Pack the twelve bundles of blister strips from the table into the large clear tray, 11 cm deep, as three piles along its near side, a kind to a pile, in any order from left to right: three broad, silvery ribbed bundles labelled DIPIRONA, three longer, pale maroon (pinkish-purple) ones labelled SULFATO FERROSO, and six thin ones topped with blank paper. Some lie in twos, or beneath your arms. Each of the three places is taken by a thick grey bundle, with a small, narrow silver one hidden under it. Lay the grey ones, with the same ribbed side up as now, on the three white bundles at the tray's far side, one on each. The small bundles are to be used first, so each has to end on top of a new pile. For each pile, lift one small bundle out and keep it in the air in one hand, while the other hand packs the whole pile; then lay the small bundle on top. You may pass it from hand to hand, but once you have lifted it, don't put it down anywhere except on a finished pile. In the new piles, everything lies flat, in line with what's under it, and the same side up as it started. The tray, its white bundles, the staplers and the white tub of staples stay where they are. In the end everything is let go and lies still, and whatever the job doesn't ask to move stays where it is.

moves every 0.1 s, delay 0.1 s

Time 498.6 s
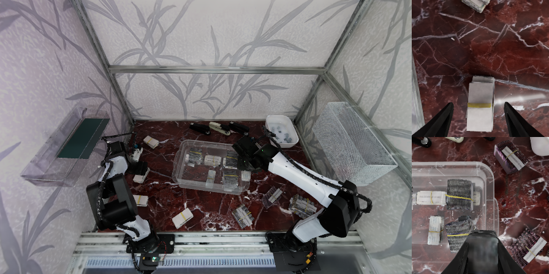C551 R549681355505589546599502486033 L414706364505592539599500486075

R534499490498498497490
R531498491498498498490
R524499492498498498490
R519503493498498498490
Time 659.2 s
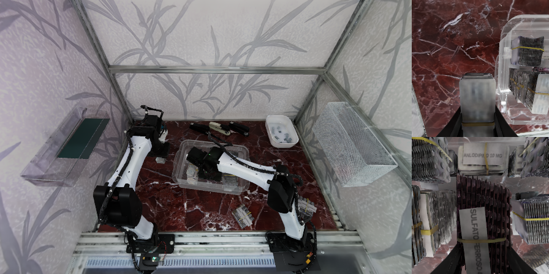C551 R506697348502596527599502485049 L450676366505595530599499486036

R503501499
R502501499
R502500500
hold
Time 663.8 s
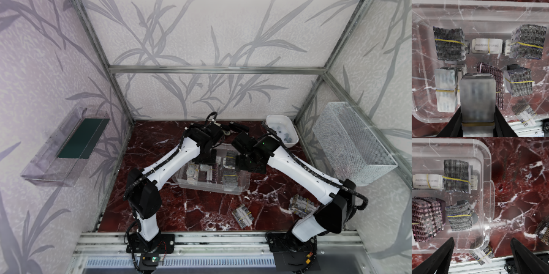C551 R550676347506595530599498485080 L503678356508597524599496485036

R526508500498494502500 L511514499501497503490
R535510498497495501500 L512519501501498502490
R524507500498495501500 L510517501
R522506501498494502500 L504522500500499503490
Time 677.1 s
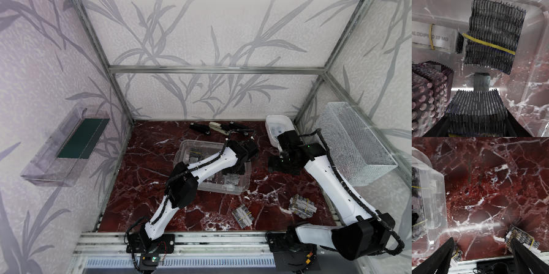C551 R582677346504595530599501486080 L533696354501597524600499499057

L486445523510506500490
L478445533512506500490
L474444540514507500490
L472455541513507501490
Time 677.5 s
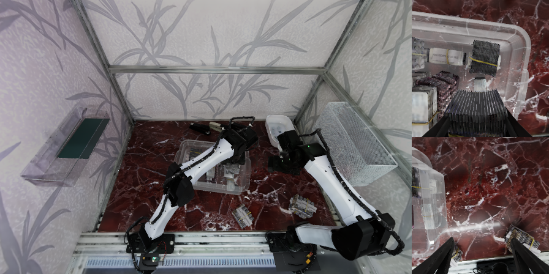C551 R582677346504595530599500486080 L531680362507595532600494495057

L472465539511507501490
L475474536510507501490
L475485536507506501490
L476491537506506500490
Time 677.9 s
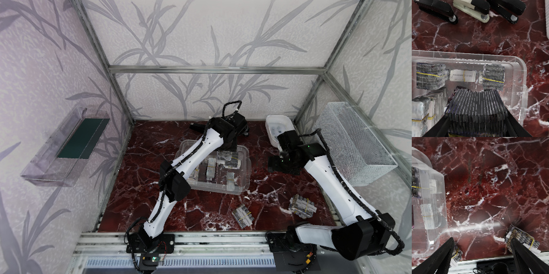C551 R582677346504595530599500486080 L523671374509592539599495490057

L485493529505505499490
L491508524501505499490
L496522519497505500490
L500524516496505500490
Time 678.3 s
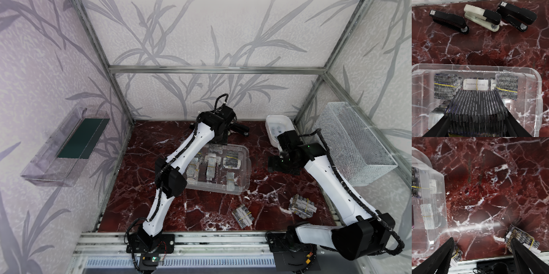C551 R582677346504595530599500486080 L514670382508591540599496489057

L501538514493504501490
L501549513491502502490
L503555511490502502490
L504557509490502502490
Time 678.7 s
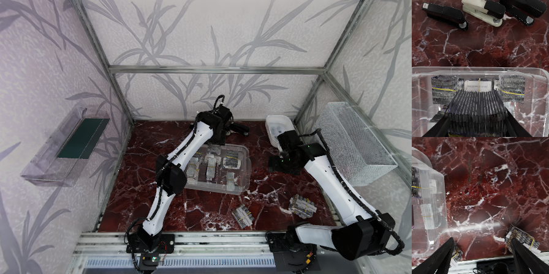C551 R582677346504595530599500486080 L513677384507594534599497487057

L505546507493502501490
L505541507495501501490
L505536507497501500490
L506536508
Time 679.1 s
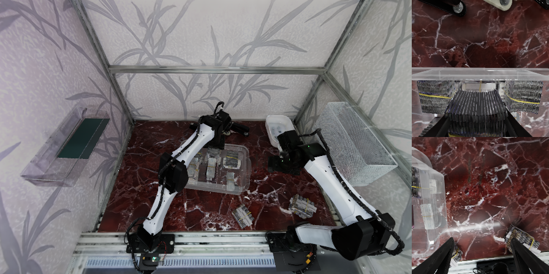C551 R582677346504595530599500486080 L512688385505596527599498487057

L504536507
L503532506498501500490
L503528506
L502525505
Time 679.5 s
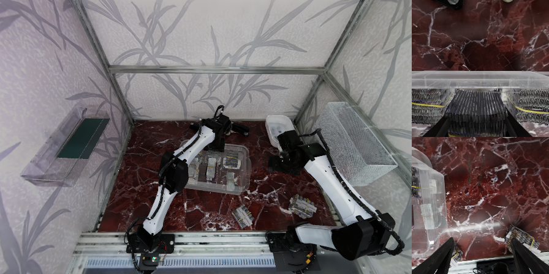C551 R582677346504595530599500486080 L513694385505597526599498486057

L501525504498501501490
L500524503
L501523503
L500525502
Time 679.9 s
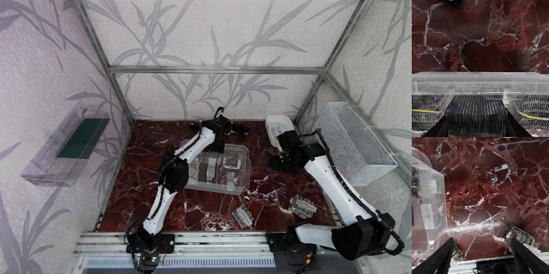C551 R582677346504595530599500486080 L513697385505597525599499486057

L500521502
L501515503
L501512504
L501512503
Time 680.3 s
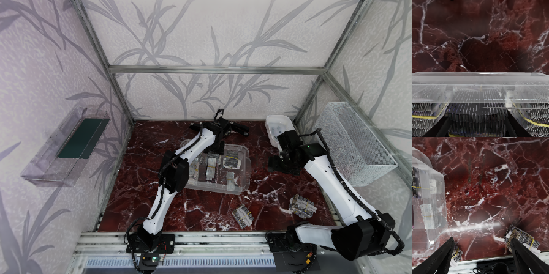C551 R582677346504595530599500486080 L513699385504597524599499486057

L500512503
L500511502
L500509502
L500508501
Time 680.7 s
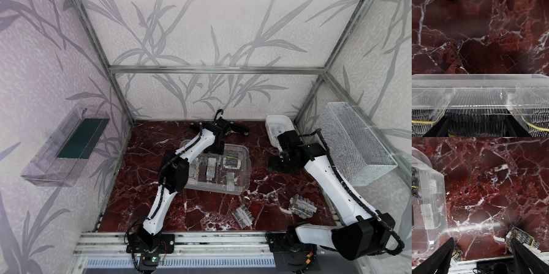C551 R582677346504595530599500486080 L513701386505597525599499486057

L501507500
L500505499
L500502499
hold
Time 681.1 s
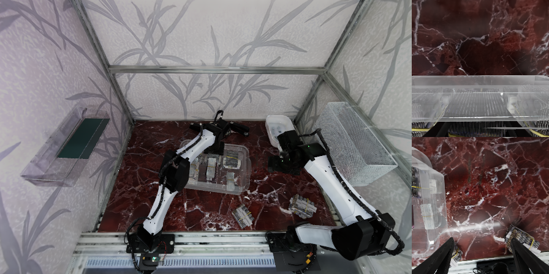C551 R582677346504595530599500486080 L513703386505597524599499486057

hold
hold
L500499499499500500517
L500499499499500500517
L500499499499500500515
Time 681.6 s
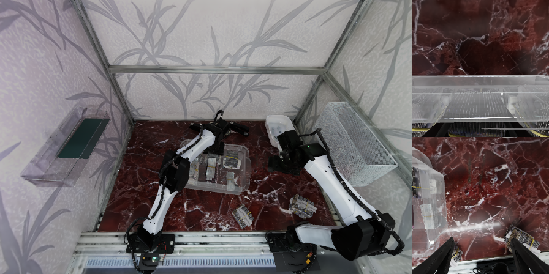C551 R582677346504595530599500486080 L513703386505597524599499486065

hold
hold
hold
L497485497498499502500
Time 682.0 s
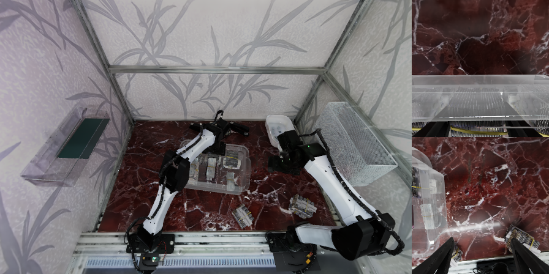C551 R582677346504595530599500486080 L513702386505597523599499485073

L494471493497499503500
L499458494500498501500
L502454492503498500500
L512465484506497500500
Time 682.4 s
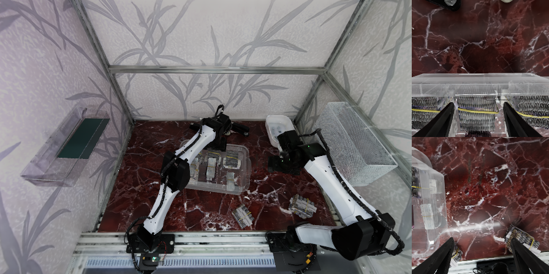C551 R582677346504595530599500486080 L514692387506597525599498486073

L520477476508496500500
L528482469509496500500
L532475469512496497486
L533468474515495495486
